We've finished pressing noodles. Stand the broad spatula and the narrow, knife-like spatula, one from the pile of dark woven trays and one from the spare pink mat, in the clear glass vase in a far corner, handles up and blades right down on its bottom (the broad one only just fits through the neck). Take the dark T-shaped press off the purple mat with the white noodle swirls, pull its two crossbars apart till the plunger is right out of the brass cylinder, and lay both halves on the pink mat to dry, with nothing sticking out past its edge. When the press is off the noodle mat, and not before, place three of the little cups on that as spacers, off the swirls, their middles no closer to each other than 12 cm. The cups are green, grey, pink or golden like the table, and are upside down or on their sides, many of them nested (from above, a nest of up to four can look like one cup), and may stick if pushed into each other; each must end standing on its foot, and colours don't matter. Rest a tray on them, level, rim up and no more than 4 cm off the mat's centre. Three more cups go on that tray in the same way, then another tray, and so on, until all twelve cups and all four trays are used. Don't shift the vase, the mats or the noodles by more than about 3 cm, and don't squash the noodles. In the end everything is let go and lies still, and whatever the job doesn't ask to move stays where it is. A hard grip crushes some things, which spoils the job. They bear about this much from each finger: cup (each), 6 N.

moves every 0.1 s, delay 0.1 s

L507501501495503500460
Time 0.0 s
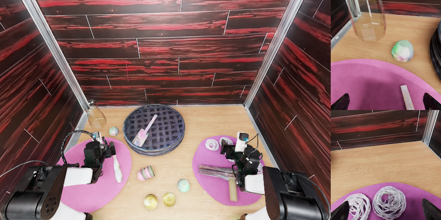C546 R580678361505527596599509492094 L408686366480545587598503521094

L514503501490505500460
L531491510484511500470
L547477519482517500490
L561465526479521500495
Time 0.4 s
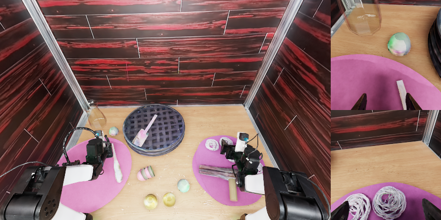C546 R580678361505527596599509492094 L415684370486555582599506514045

L566467524476523500500
L568481520471524501500
L567499517467524502500
L568521514464523504500
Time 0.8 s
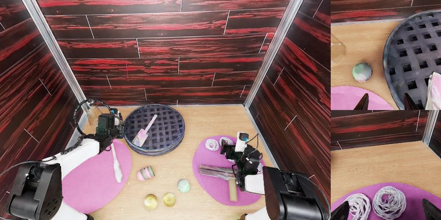C546 R580678361505527596599509492094 L437668384505567574599505489045

L570530512464523504500
L567530513468521504500
L563525514471519503500
L546515510479514502500
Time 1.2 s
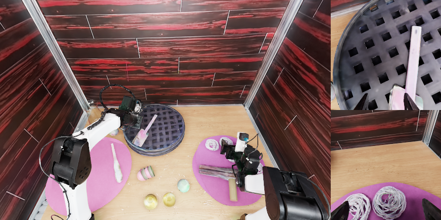C546 R580678361505527596599509492094 L458673394515583554595503469045

L533508506485510502500
L515507493489506502500
L506506490492504502500
L502508488494503501500
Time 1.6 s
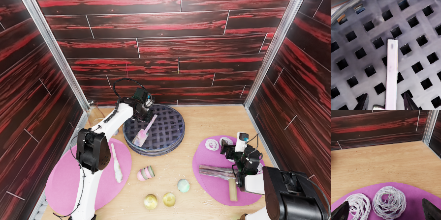C546 R580678361505527596599509492094 L468674399518589542592501460045

L502506492496502501500
L503504495497502500500
L503504495497502500500
L503503496
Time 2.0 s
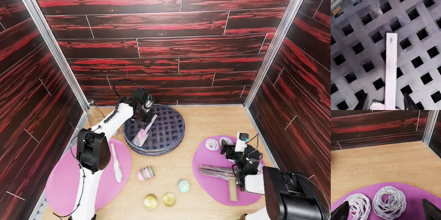C546 R580678361505527596599509492094 L468675397518590540591500459045

L503502499
L503501500
L503501501
hold
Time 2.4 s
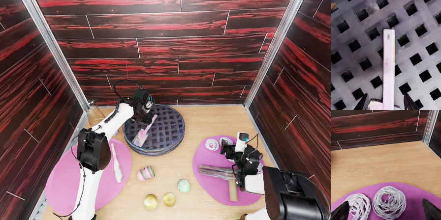C546 R580678361505527596599509492094 L469676396518591538591499458045

hold
L500499502
hold
hold
